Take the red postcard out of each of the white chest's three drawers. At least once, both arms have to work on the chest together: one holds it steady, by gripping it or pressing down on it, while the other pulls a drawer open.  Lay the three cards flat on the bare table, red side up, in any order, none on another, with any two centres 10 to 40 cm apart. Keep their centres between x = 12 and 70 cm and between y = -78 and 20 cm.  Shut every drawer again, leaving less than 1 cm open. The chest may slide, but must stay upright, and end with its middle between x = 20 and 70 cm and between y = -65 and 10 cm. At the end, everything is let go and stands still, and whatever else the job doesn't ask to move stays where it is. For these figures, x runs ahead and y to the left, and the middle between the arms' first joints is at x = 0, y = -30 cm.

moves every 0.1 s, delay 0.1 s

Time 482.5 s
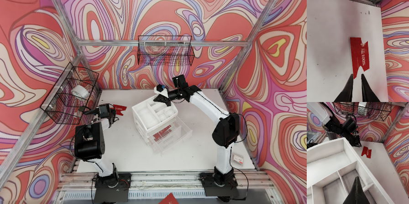C551 R500654376411545505499487599000 L425706390490569572524432569015

R512561499485504485500 L519491474491504510500
R512561498485504485500 L522487472490505513500
R512560498485504485500 L523484470491506514494
R512560498485504485500 L523484467492507515494
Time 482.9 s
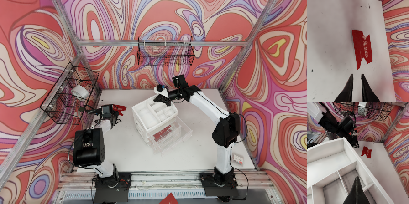C551 R500654376411545505499487599000 L431703383489573568533439572014

R512560498485504485500 L524484464492507515500
R512560498484504485500 L515489473494504512500
R512560498485504485500 L514489473495505512500
R512560498485504485500 L515489470494506513500
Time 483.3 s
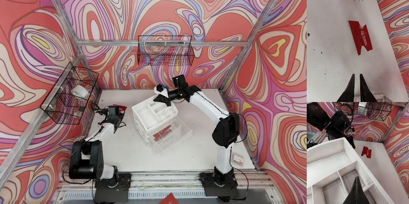C551 R500654376411545505499487599000 L440698375487574565546446570009

R512561498485504485500 L519486465494508515500
R512561498484504485500 L523481465496511515500
R512560498485504485500 L521483464497511516500
R512560498485504485500 L516487466496510515500
